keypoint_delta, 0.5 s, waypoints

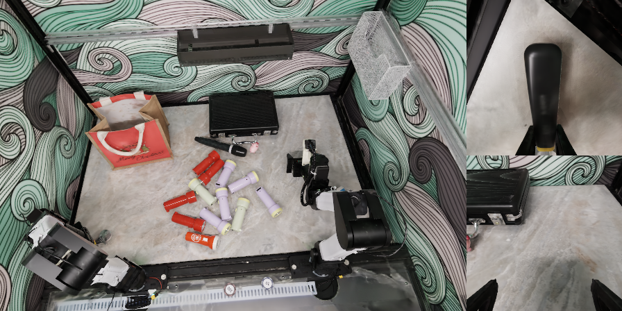R 243 900 517, -8 44 90, 100 2 8, 93. L -521 954 198, 2 100 1, -64 1 77, 18. Camera 979, -2 87 50, 100 2 0

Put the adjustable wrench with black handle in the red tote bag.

R500500500 L543336580462485531427495554
